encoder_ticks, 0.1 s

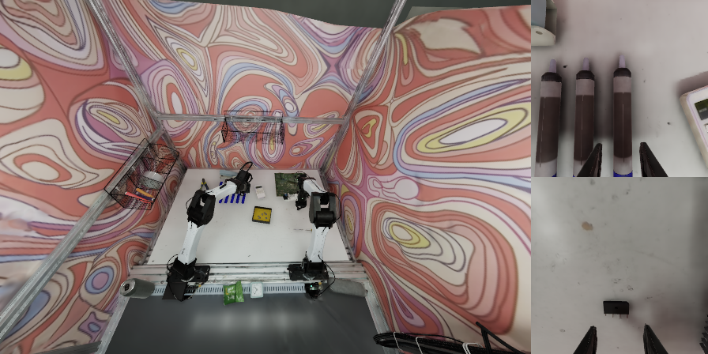R joints -1 118 86 -60 1 -79, 377 -315 38, -3 -2 -100, 97 -22 -2, 40. L joints -29 134 105 -30 -13 -19, 515 61 45, 54 -4 -84, -10 -99 -1, 31. Camera -135 -55 921, 66 -3 -75, -2 -100 3
2035,3389,3027,1370,2060,1152,40,1723,3571,3238,1707,1899,1830,31

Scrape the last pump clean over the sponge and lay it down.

2035,3327,3073,1269,2062,1152,40,1718,3442,3163,1658,1901,1826,31
